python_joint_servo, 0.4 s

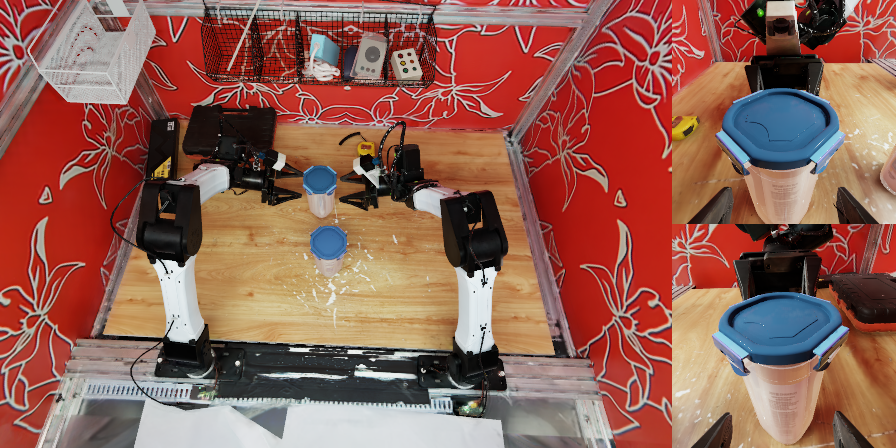R joints 16 128 81 9 -70 -34, 437 -20 102, 1 98 -21, 100 -1 -3, 65. L joints -6 125 85 -22 78 61, 433 105 121, 2 -98 -19, -100 -2 0, 64. Camera -112 -10 908, 48 1 -88, 4 -100 1
right.servo_j([0.287, 2.242, 1.421, 0.154, -1.225, -0.591])
right.gripper.move(0.065)
left.servo_j([-0.105, 2.181, 1.480, -0.384, 1.354, 1.061])
left.gripper.move(0.064)

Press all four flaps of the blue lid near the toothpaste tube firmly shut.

right.servo_j([0.198, 2.002, 1.230, 0.021, -1.082, -0.671])
right.gripper.move(0.080)
left.servo_j([-0.024, 1.999, 1.271, -0.287, 1.198, 0.970])
left.gripper.move(0.080)
